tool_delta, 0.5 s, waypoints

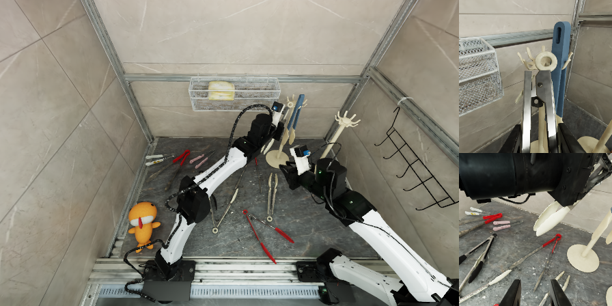R 211 556 407, -46 36 81, 87 0 49, 29. L 215 508 608, 61 9 78, 79 0 -62, 35. Camera 885, 1 77 64, 100 -1 0

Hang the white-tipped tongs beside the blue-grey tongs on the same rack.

R499500500501501500500 L501507511499500500465
